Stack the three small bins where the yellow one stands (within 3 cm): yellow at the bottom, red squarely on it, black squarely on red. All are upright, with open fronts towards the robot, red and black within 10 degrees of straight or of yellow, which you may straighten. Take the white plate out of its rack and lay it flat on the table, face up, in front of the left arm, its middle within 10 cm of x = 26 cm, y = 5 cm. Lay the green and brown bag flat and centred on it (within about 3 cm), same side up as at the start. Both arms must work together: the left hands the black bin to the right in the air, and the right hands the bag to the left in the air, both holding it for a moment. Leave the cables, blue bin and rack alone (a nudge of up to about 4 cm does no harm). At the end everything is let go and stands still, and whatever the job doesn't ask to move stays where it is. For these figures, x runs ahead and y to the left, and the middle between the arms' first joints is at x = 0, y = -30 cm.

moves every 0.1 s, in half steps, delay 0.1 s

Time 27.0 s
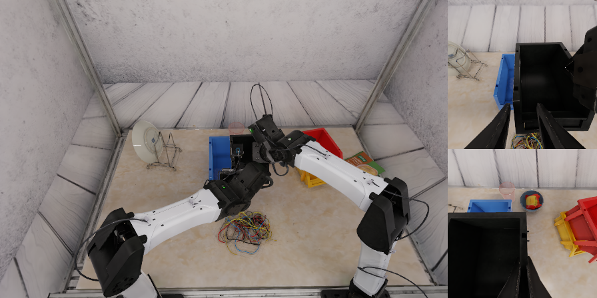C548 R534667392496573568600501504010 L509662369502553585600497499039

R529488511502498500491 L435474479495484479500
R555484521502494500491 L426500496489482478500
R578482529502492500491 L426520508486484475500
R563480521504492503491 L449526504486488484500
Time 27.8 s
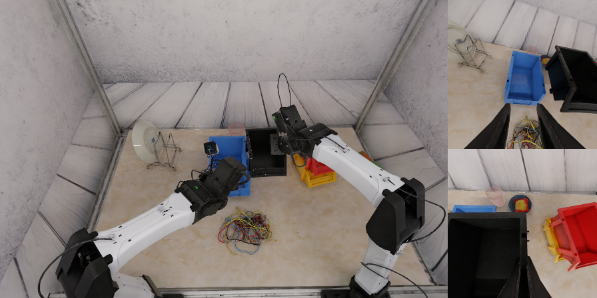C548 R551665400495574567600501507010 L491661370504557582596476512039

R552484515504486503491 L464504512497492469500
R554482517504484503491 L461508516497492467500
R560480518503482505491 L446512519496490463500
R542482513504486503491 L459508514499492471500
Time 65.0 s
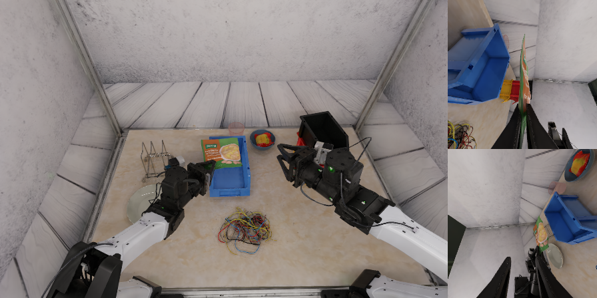C548 R540637367447516584509599487039 L489667377555518582510402515006

R508552487487502492500 L434520471503498496495
R506548489487502494500 L447514477
R506546491489502494500 L451516476502500498495
R503546492487502494500 L450518473502502498495
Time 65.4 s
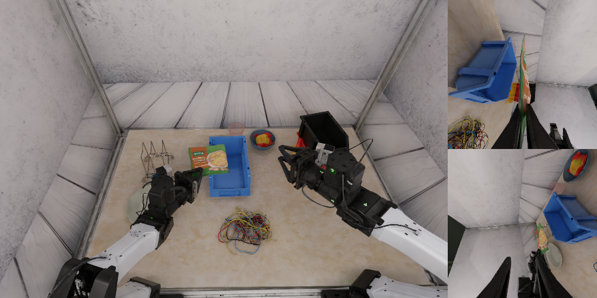C548 R540637366448516584510599487039 L478672374551520584509402518006

R503548494487502494500 L440526470502500498495
R503546494487502494500 L434530469500500500495
R503538494489500494500 L436532467500500500495
R503526496492500497500 L452524472
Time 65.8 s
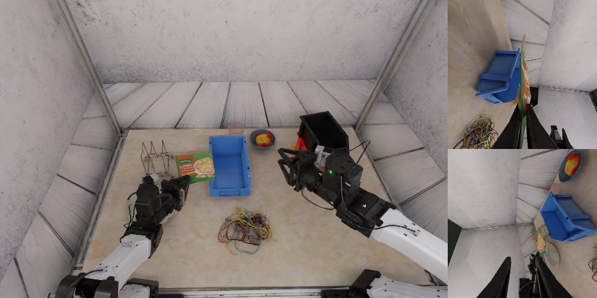C548 R540642365448521583512598483039 L465678369546522586508402520006

R502510498 L452530470500504500495
L452532470500506500495
L462522473
L462522471502506500495
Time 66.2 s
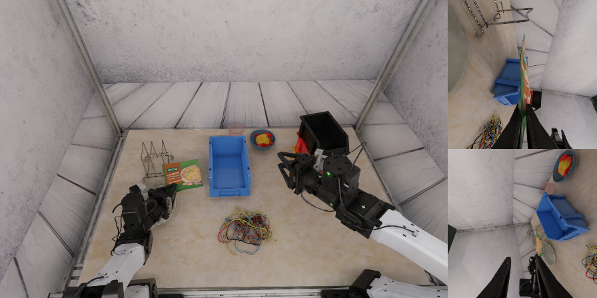C548 R541644365449523583513597481039 L454685366542525587507403524006

L460524471502506500495
L470520475502506500495
L466526474502506500495
L464532472500508500495
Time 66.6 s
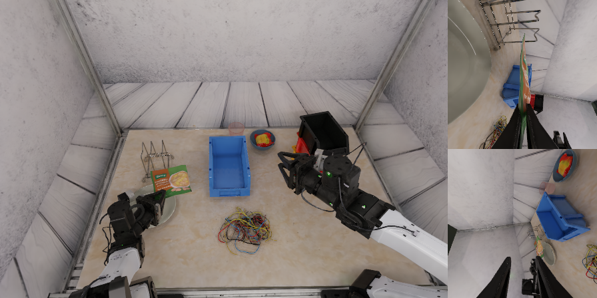C548 R541644365449523583513597481039 L447688363539525588508403524006

L472528475500508500495
L472528475498508500495
L480522476500510500495
L482522477500510498495
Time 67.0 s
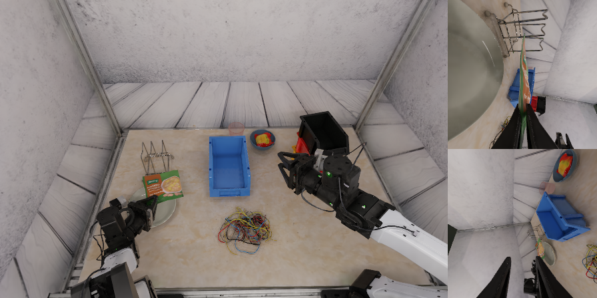C548 R541644365448523582513597481039 L438693360537527589508404526006

L483522479500508498495
L491520480501510496495
L491520480501510496495
L499514482499510496495
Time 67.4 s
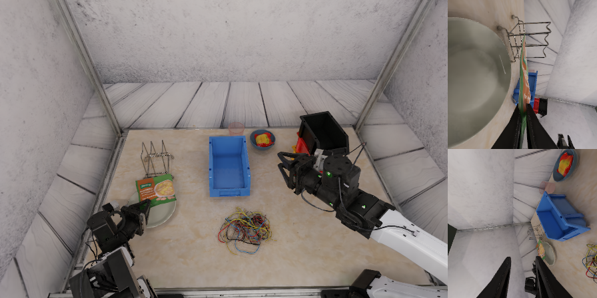C548 R540644365448523582513597481039 L433696358535528589508404527006

L503512484501510496495
L505510485501510496495
L503514484497508493495
L502512486497508493495
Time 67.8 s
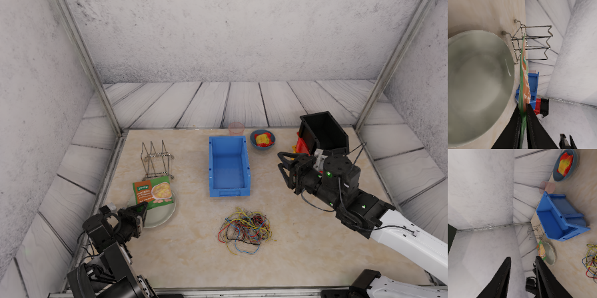C548 R540644365448523582513597481039 L430698357534529590510404527006

L502512486497508491495
L502514486495508491495
L506510489498508489495
L510506491498510489495
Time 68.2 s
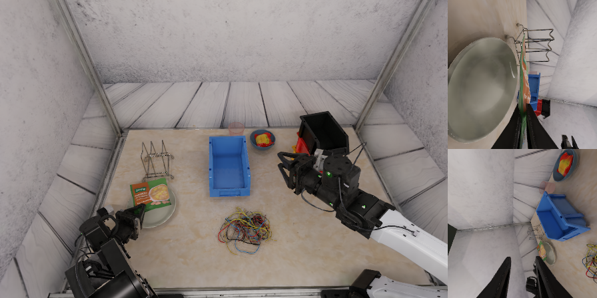C548 R540644365448523582513597481039 L429699356533530590511404528006

L513502492498510489495
L511498494499510492495
L511498494499508492495
L511496494499508492495
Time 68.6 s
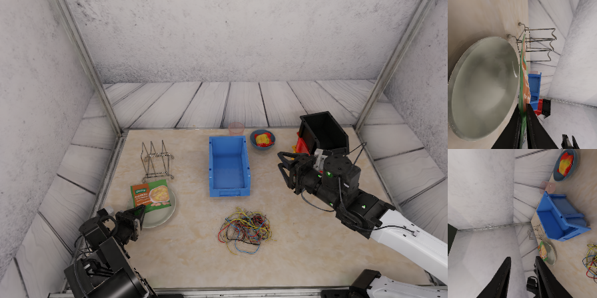C548 R540643365448523582513597481039 L429700355534530589510405528006

L511498496499506492495
L509498497499506494495
L504498499
hold
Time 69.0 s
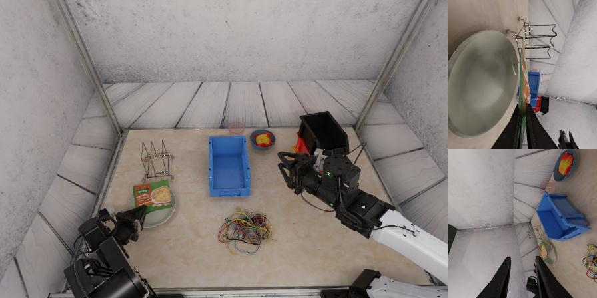C548 R540643365448523582513597481039 L430699355538529588508404528006

hold
hold
hold
hold
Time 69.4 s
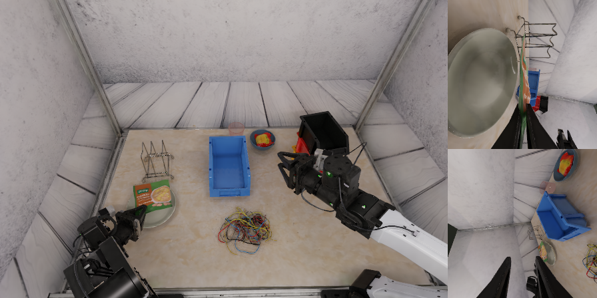C548 R540643365448523582513597481039 L430699355539529588508404528006

L500512502
L499520506
L499524508
L499520508
L501516506505498505496
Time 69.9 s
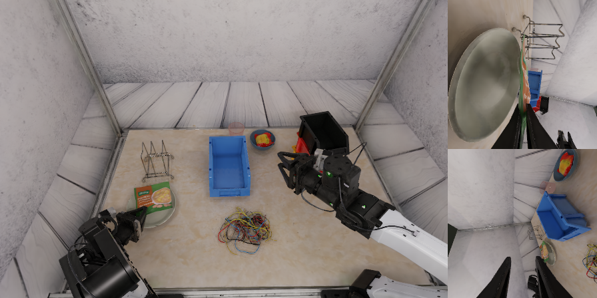C548 R540643365448523582513597481039 L430703356539530587506405530006

L501516504505498505496
L502512500
L502506500
hold
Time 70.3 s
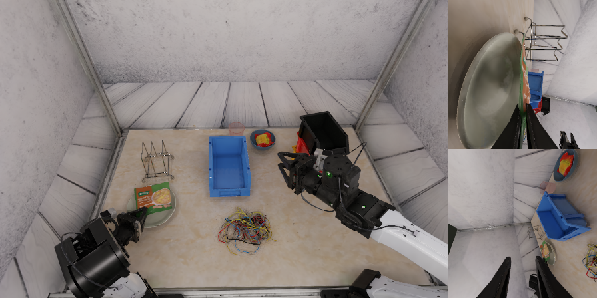C548 R540643365448523582513597481039 L429705357539529588507404528006

L506502499
L507506497
L507506495
L505508497498496498514
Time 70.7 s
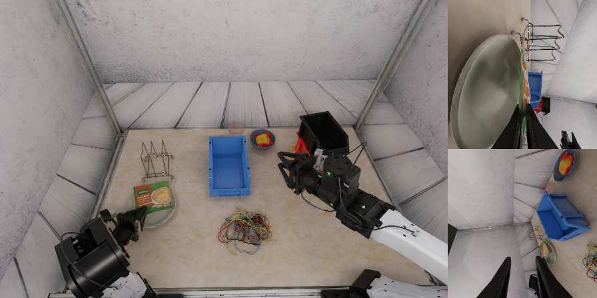C548 R540643365448523582513597481039 L430704357539528588508404527006

L500504498498496500510
L498504502493498503513
L498508502485498506500
L498510502481498507509
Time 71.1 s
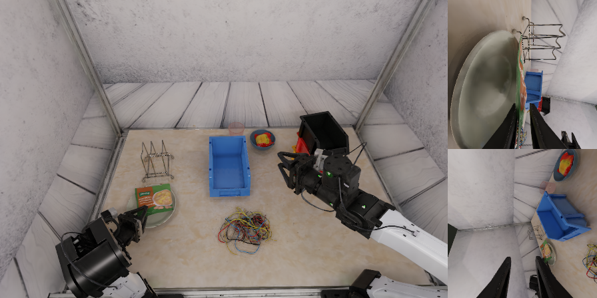C548 R540643365448523582513597481039 L430705356538529588508404528020

L497512504476498508506
L498518500472498508509
L498522498471498505506
L499524496470498507510
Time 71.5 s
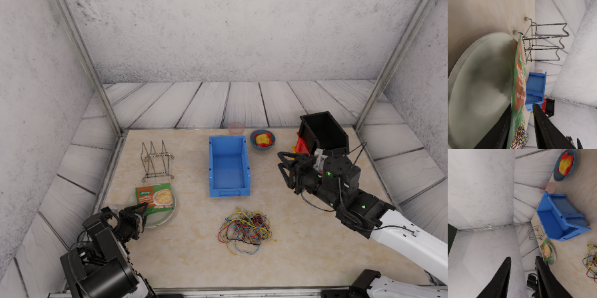C548 R540643365448523582513597481039 L430704358536537585513407535030

L499526494470498507507
L499524494468498509510
L499522494466498509506
L497522491464498512509
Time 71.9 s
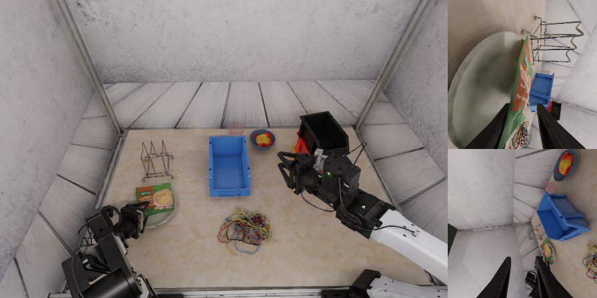C548 R540643365448523582513597481039 L430705358535548581516412545042

L498526489459498514506
L496528485455498515509
L495528481455498515507
L491518470462498512505
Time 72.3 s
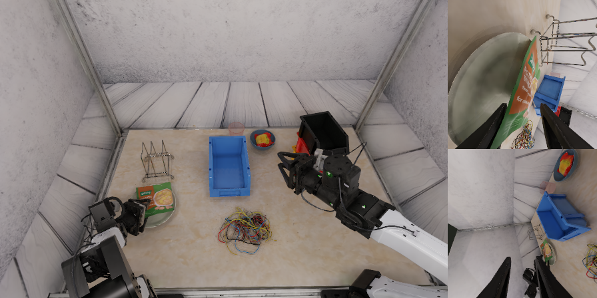C548 R540643365448523582513597481039 L430706359531562572522421558053

L489512458468498509500
L488502447475500506500
L485490443481500503500
L483478444488500502500
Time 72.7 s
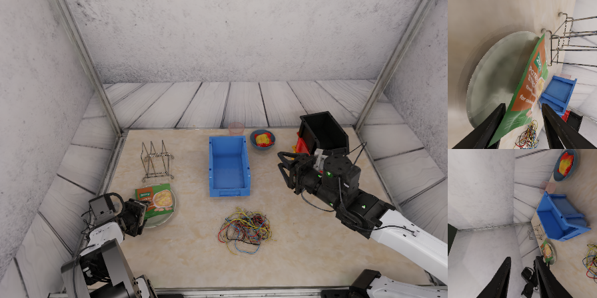C548 R540643365448523582513597481039 L428706354528570566524428565054

L487474445490502500500
L493466444490504498500
L497458445492506497500
L504446454493508495500
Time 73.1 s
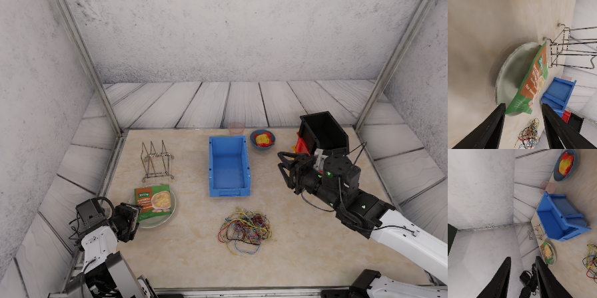C548 R540643365448523582513597481039 L423702348524572565524430567054

L512438463493508493500
L519442469491508490500
L522452467489506490500
L522466467489504490500
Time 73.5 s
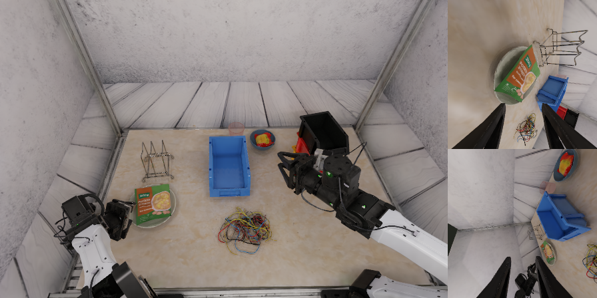C548 R540643365448523582513597481039 L422691347524571566527429566054

L521474469489504490500
L519482473489504490500
L516486476491504490500
L513492480493502491500
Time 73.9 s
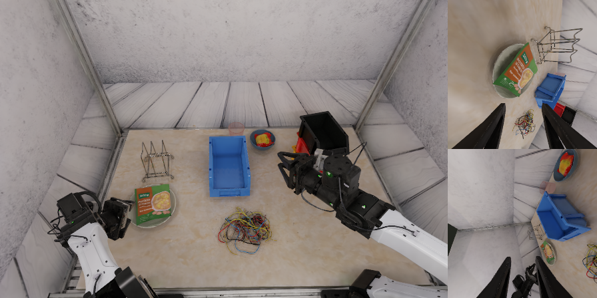C548 R540643365448523582513597481039 L423688345525572565527430566054

L513496482493502491500
L513496482493502493500
L513496484493502493500
L513496484495502493500
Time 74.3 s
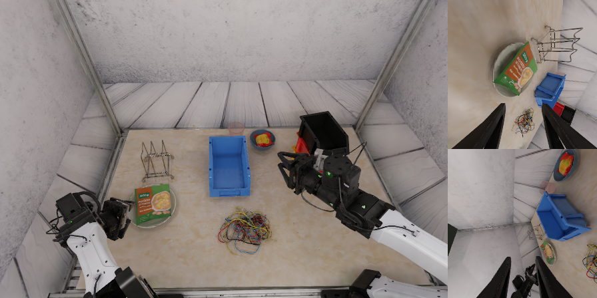C548 R540643365448523582513597481039 L423688345526572564526431567054

L510496486495502493500
L510500487495502495500
L510500491
L507500495
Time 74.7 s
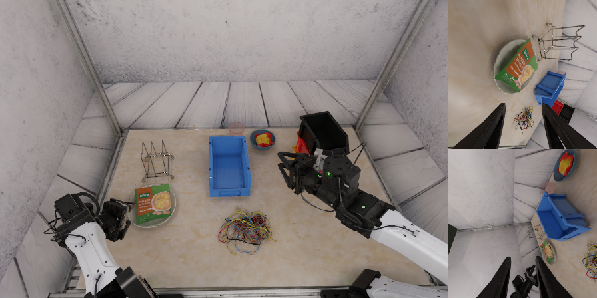C548 R540643365448523582513597481039 L424687343528573563525431568054

hold
hold
hold
hold
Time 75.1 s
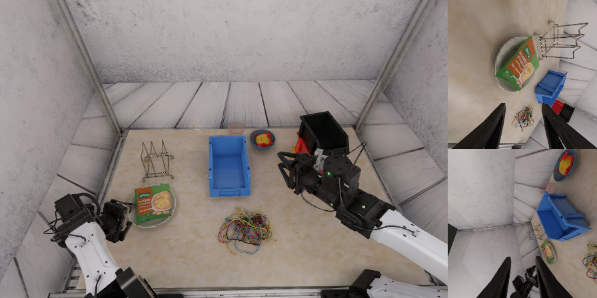C548 R540643365448523582513597481039 L425687342529573562525432569054

hold
hold
hold
hold
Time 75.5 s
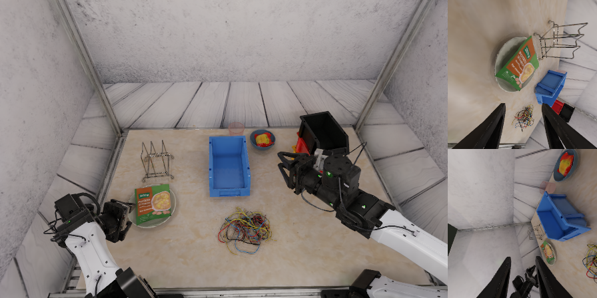C548 R540643365448523582513597481039 L424687342529573562525432569054

hold
hold
hold
hold
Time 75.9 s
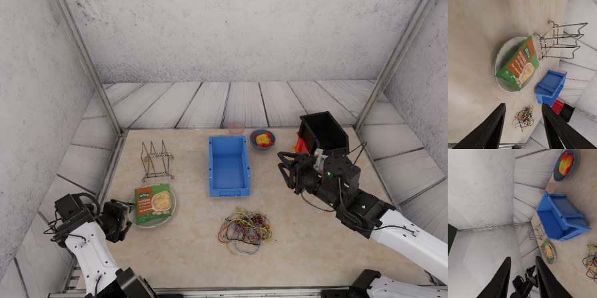C548 R540643365448523582513597481039 L424687342529573562525432569054

hold
hold
hold
hold
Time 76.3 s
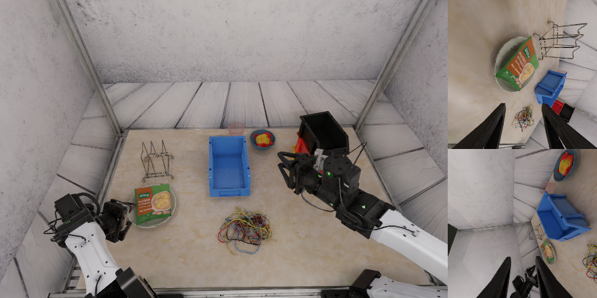C548 R540643365448523582513597481039 L424687343529573562525432568054

done
